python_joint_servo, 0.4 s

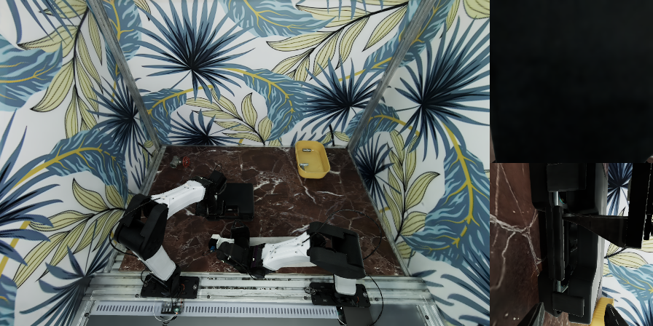R joints 80 109 54 8 57 -43, 205 74 85, 89 23 -40, 41 1 91, 47. L joints -25 92 59 -50 -3 -27, 273 186 55, 10 0 -99, 2 -100 0, 74. Camera -145 32 870, 66 2 -75, 4 -100 1
right.servo_j([1.402, 1.894, 0.934, 0.136, 1.003, -0.744])
right.gripper.move(0.047)
left.servo_j([-0.435, 1.614, 1.033, -0.873, -0.060, -0.464])
left.gripper.move(0.074)

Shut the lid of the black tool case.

right.servo_j([1.424, 1.908, 0.925, 0.122, 0.968, -0.695])
left.servo_j([-0.438, 1.614, 0.996, -0.841, -0.057, -0.451])
left.gripper.move(0.070)
